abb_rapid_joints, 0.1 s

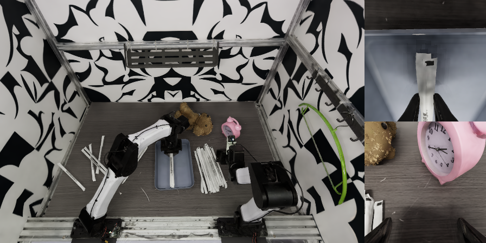R joints 3 89 19 34 4 1, 352 -297 31, 81 -3 -59, -1 -100 3, 84. L joints -41 139 122 -76 0 -45, 334 1 32, -7 5 -100, 6 -100 -6, 15. Camera -144 -61 894, 63 0 -78, 0 -100 -1
T_ROB_R: MoveAbsJ [3.1,89.1,19.0,34.4,4.4,1.2], vmax, fine, tool0;
T_ROB_R: g_MoveTo 84.0;
T_ROB_L: MoveAbsJ [-40.6,139.4,122.4,-75.6,-0.1,-44.9], vmax, fine, tool0;
T_ROB_L: g_MoveTo 15.3;

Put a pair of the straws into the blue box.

T_ROB_L: MoveAbsJ [-40.3,138.9,120.8,-70.6,-0.2,-45.5], vmax, fine, tool0;
T_ROB_L: g_MoveTo 13.3;
